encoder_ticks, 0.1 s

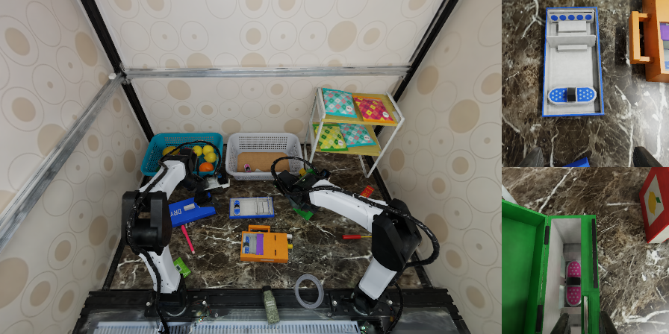R joints 41 101 77 -60 46 83, 334 -180 145, 50 -50 -70, -71 -70 0, 23. L joints -2 105 81 -65 40 88, 340 186 129, -1 -64 -77, -100 -1 2, 65. Camera -122 65 875, 64 0 -77, 0 -100 0
2515,3194,2920,1362,2570,2997,23,2026,3240,2971,1307,2498,3045,65

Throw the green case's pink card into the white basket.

2503,3190,2890,1405,2561,2972,22,2026,3240,2971,1307,2498,3045,66
